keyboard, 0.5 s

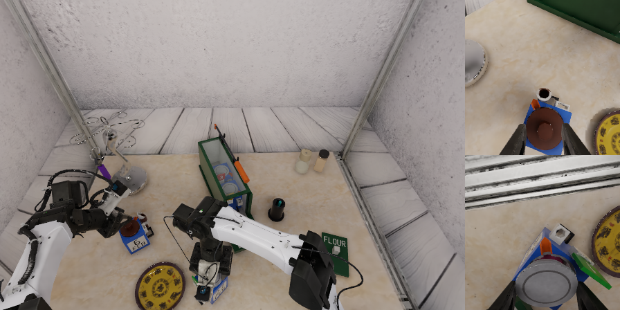R -43 732 243, -1 97 -26, -99 3 12, 59. L -323 692 399, 39 74 55, 81 1 -59, 35. Camera 863, 1 72 69, 100 -2 0

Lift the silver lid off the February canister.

R> a4 r3 w3 j1 x40 L> a1 f6 w22 i4 q2 l1 x1
